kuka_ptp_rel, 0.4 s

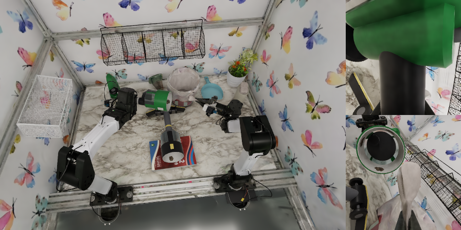R joints 0 98 36 78 -62 -35, 367 -159 235, 46 88 13, 54 -40 74, 6. L joints -25 86 67 -18 -20 -98, 416 174 227, 83 -1 -55, 55 -12 83, 36. Camera -187 3 970, 54 -4 -84, -10 -100 -2

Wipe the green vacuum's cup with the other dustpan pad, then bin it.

R: PTP_REL {A1 0.08, A2 -0.08, A3 -0.03, A4 -0.11, A5 0.08, A6 -0.05}
R: GRIP(0.0)
L: PTP_REL {A1 -0.01, A2 0.09, A3 -0.03, A4 0.17, A5 0.12, A6 -0.10}
L: GRIP(0.0)
